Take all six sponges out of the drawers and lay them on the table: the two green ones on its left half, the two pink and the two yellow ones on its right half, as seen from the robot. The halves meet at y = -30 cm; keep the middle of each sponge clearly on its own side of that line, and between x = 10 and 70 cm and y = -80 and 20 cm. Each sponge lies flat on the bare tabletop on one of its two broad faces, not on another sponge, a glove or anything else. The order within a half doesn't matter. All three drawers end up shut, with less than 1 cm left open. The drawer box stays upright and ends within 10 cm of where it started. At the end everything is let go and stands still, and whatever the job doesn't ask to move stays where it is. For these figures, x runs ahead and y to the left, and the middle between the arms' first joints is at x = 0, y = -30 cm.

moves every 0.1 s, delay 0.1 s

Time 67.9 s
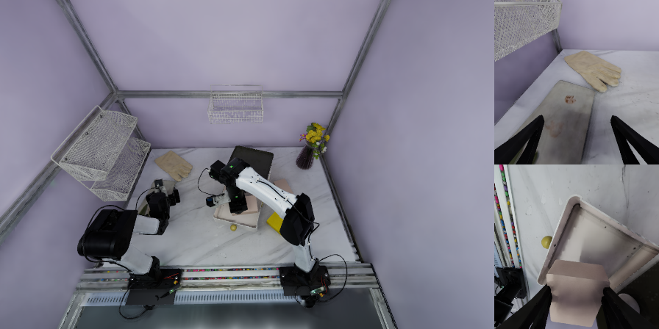C550 R492678343501600501478499597061 L397702378469537587595511529095

R499504501
R499504501
R499504501
R499504501
R499503501
R499503501
R499503501
R499503500
R499503500
R499502500
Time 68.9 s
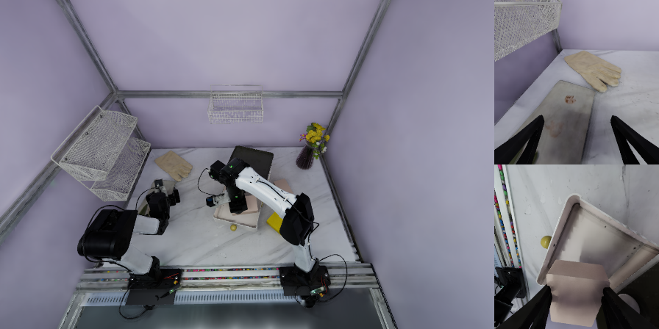C550 R492678343502600501478499597061 L397702378469537587595511529095

hold
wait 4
R512498498500505501490
R523496497501511502490
R545493493501519505490
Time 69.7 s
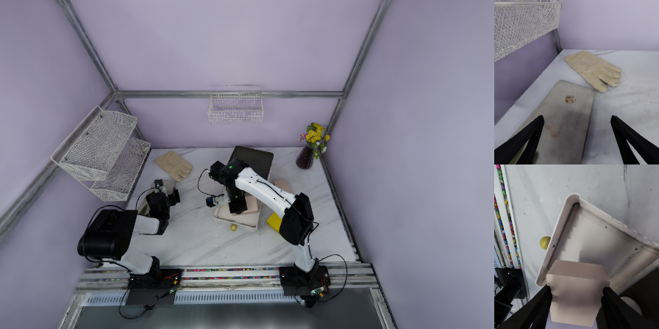C550 R496682342505600498482502598061 L397702378469537587595511529095

R562483492503525509490
R573483491505527511490
R574490490505527511490
R572504489504525510490
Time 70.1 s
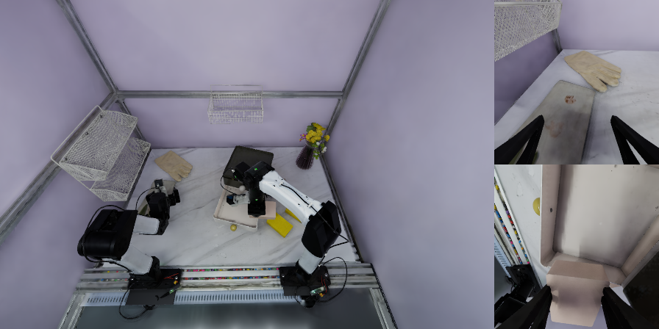C550 R518680339500600500508500600061 L397702378469537587595511529095

R571513490503524508490
R570519491503523507490
R568522493504522506490
R567526494505522505490
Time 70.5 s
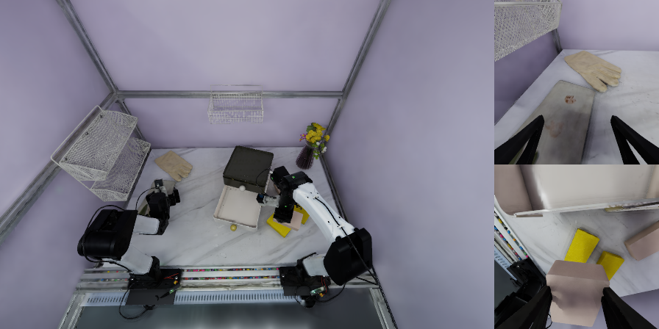C550 R545687335496600500540501592061 L397702378469537587595511529095

R566529495506521503490
R565532497506522501490
R565535499507522499490
R563539501507522498490
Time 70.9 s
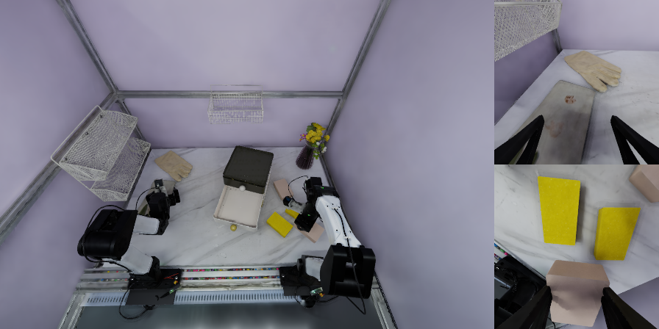C550 R569699330496600501567502574060 L397702378469537587595511529095

R563542501507522496490
R548538502505518496490
R535531502504514497490
R519523502502508498490
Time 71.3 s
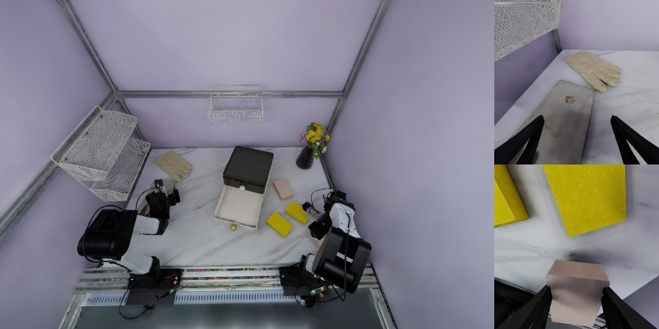C550 R584713327497600502584501554060 L397702378469537587595511529095

R509520498501505500490
R504513498
R502506499
R501504498
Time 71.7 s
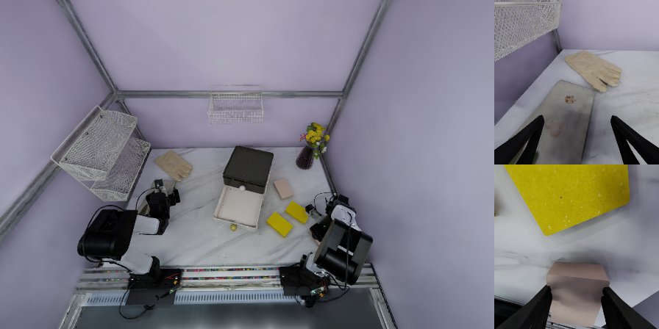C550 R586717327497600502586502551060 L397702378469537587595511529095

R501504498
R501504498500500499531
R501504498500500499531
R501504498500500499526
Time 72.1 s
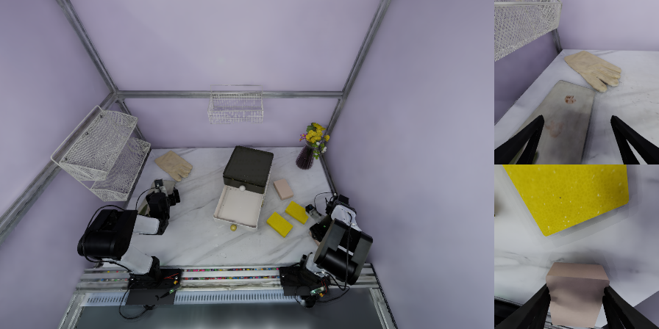C550 R586718327497600502586501551089 L397702378469537587595511529095

hold
R501498501
R500498501
R500498500
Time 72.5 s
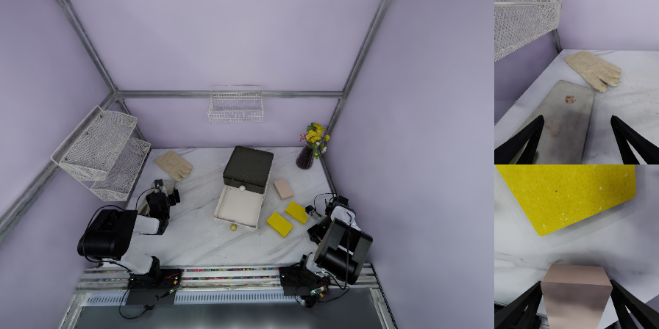C550 R587718326498600502586501551090 L397702378469537587595511529095

R500498500
R500498500
R500498500
R500498500
R500498500
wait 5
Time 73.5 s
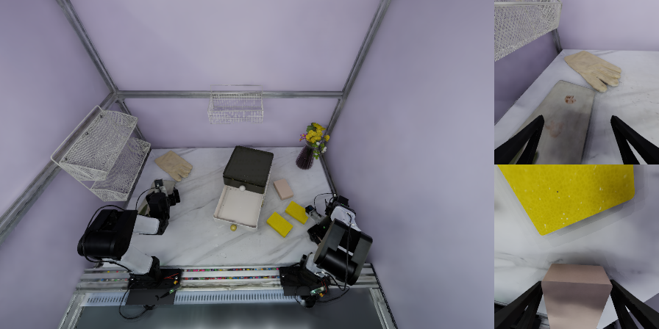C550 R586718326498600502586501551090 L397702378469537587595511529095

hold
hold
R497487496498500502500
R493474490495500503500
R491461491497503503500
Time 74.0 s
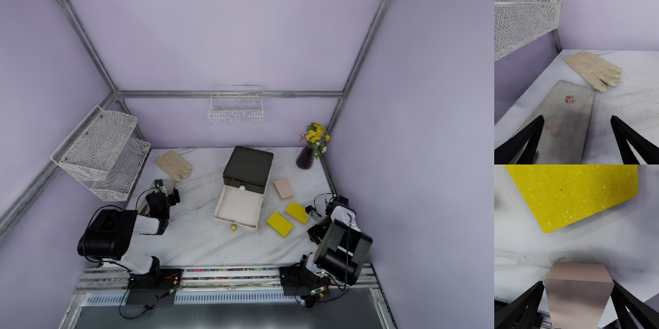C550 R586713326497600501586502551090 L397702378469537587595511529095

R488456491498506503500
R470459488498512503476
R453464485498517502476
R438471485500518502486
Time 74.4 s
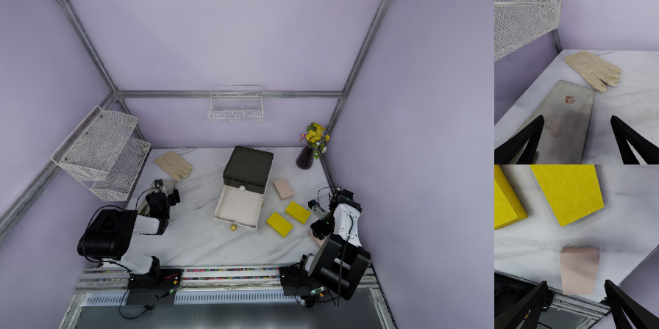C550 R581701325499600504589499546066 L397702378469537587595511529095

R436476485501521501500
R441482489503523500500
R445486492504524500500
R448488497507525500500
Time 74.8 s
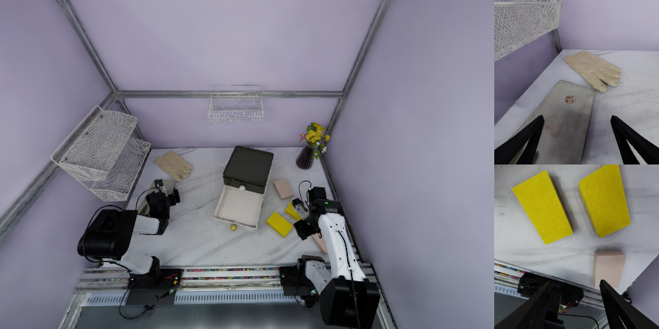C550 R556693321499600509592497540066 L397702378469537587595511529095

R449489502510526501500
R447490504512527502500
R445491506514528503500
R440492507516528504500
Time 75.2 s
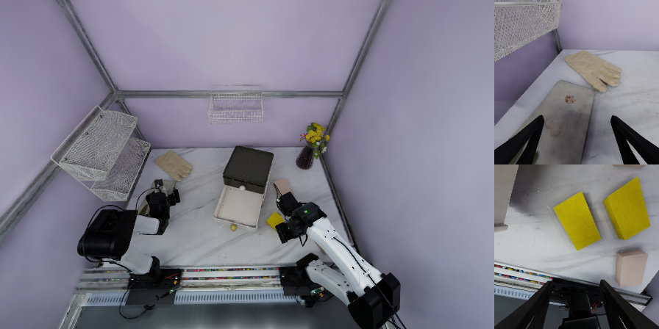C550 R539691318502599516595493530066 L397702378469537587595511529095

R435494509519529505500
R430495510521530507500
R427497510523531508500
R425499510526532509500
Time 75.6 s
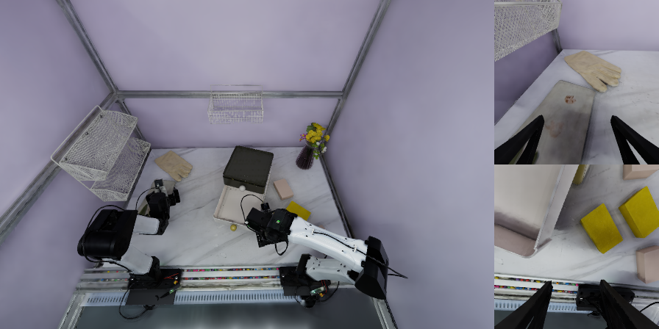C550 R520691316506596528598490515066 L397702378469537587595511529095

R424501509528532509500
R426504511531532509500
R430506513532532509500
R442509519530527507500
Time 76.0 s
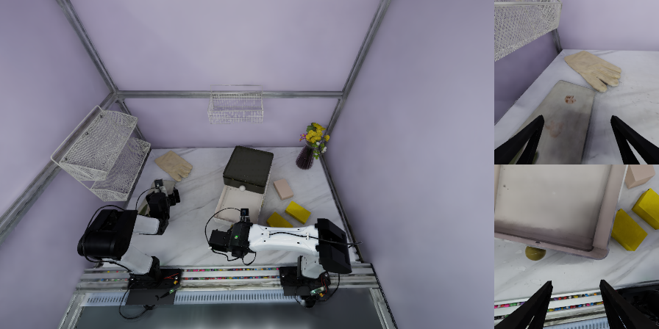C550 R493694316513586550599493486066 L397702378469537587595511529095

R455509524526522505500
R478505534518511502500
R493502542511502500500
R505494548514500498500
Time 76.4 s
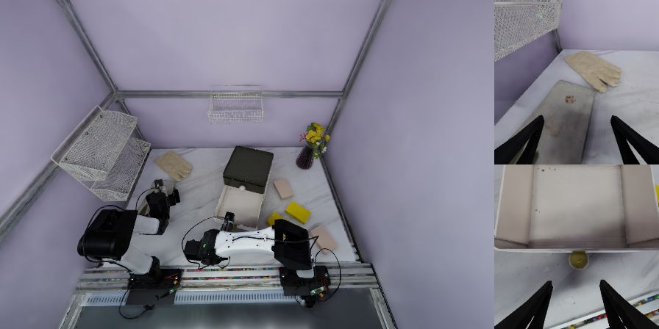C550 R485697325518579559596498473066 L397702378469537587595511529095

R509489549519499496500
R509481553529498494500
R510475562537498493500
R512473573542499493500
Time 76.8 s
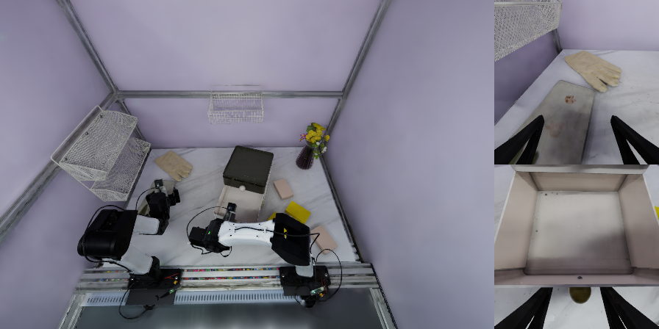C550 R487696336521568570596498474066 L397702378469537587595511529095

R512472577543500493500
R509475569538499495500
R506477562532500497500
R504481548523500499500
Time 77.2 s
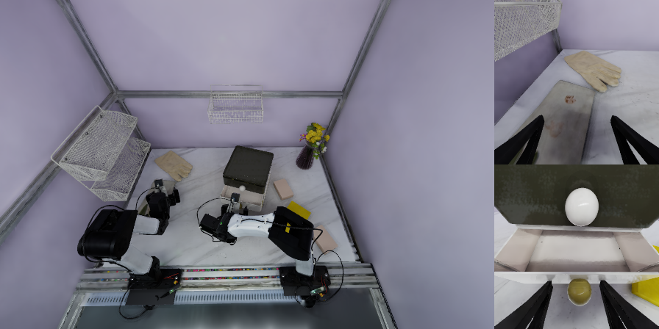C550 R495695359525542587597495475066 L397702378469537587595511529095

R503484539517500500500
R505487528511501501500
R509491522508502501500
R507491514506503502500
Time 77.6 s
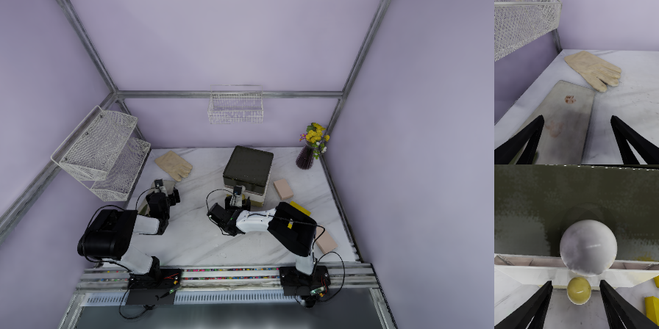C550 R497695367525536590597495475066 L397702378469537587595511529095

R504493508506502502500
R500493503505501503500
R500492503505502503500
R500492503505502504500
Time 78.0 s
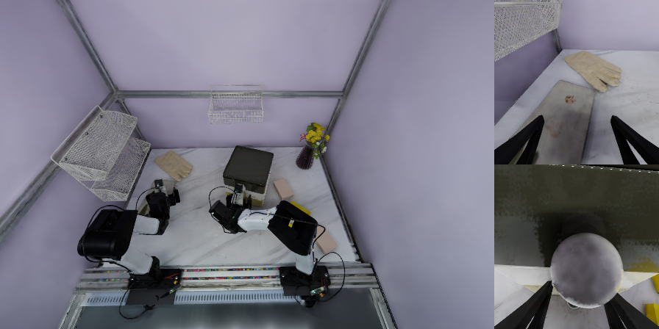C550 R498695368526535590597493475066 L397702378469537587595511529095

R500492503505502504500
R500492503505502504500
R500492503505502504500
R501493503504502503500
